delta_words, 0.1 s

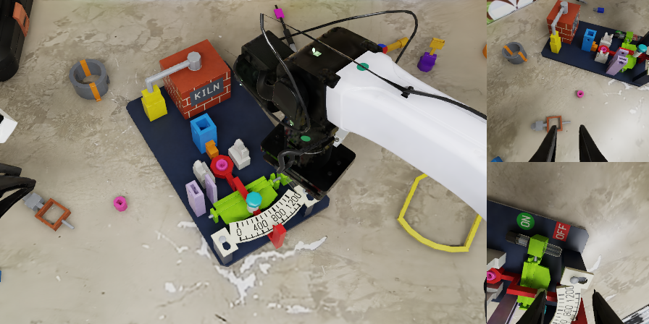R 97 605 287, 9 100 2, 75 -5 -65, 48. L -256 525 244, 47 68 57, 78 -1 -63, 22. Camera 709, 2 89 46, 100 -2 0

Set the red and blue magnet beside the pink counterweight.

R right 2 up 9 away 61 tipaway 10 ccw 1 tipright 2 open 1 L right 0 open 1
